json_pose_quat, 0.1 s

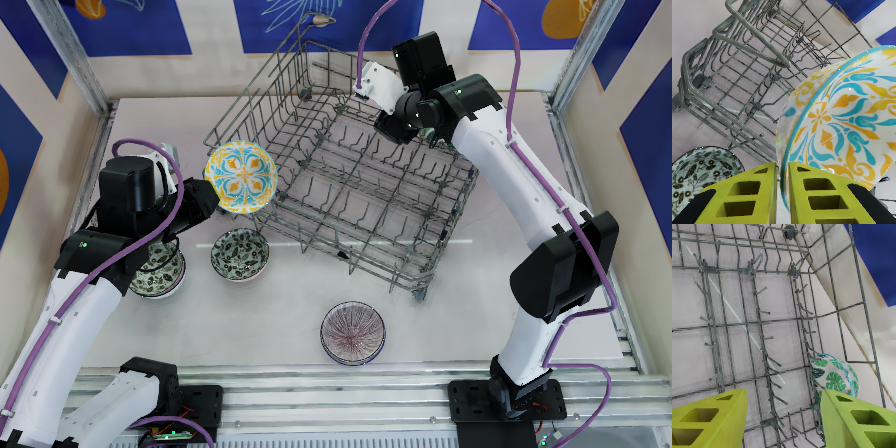R 437 -110 292, 64 21 -73, 70 -56 45, 38. L 289 204 267, 74 -38 -55, 1 -82 58, 4. Camera -179 -4 938, 52 0 -86, -2 -100 -1
{"right": {"position": [0.437, -0.110, 0.292], "rotation": [0.073, 0.808, 0.463, 0.357], "gripper": 0.038}, "left": {"position": [0.289, 0.204, 0.267], "rotation": [0.274, 0.872, 0.126, 0.386], "gripper": 0.004}}

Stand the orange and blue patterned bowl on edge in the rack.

{"right": {"position": [0.422, -0.083, 0.349], "rotation": [0.008, 0.794, 0.441, 0.419]}, "left": {"position": [0.333, 0.176, 0.302], "rotation": [0.288, 0.839, 0.107, 0.449], "gripper": 0.000}}
